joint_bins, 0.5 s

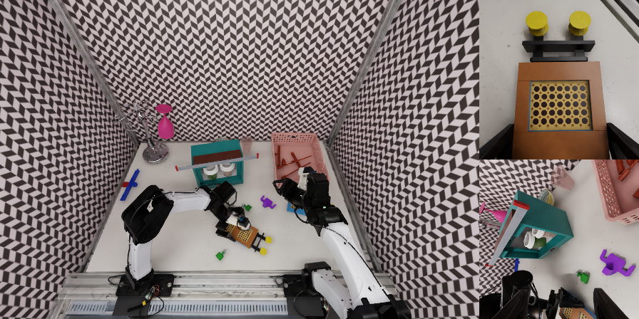R joints 6 53 41 -20 -25 45, 297 -202 207, 71 50 -50, -8 -65 -76, 63. L joints -44 114 67 -31 39 71, 200 -39 20, -32 -57 -76, -87 49 0, 86. Camera -119 -55 878, 64 1 -77, 0 -100 -1

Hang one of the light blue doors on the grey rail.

128 128 128 128 128 128 171 137 85 91 145 131 75 122
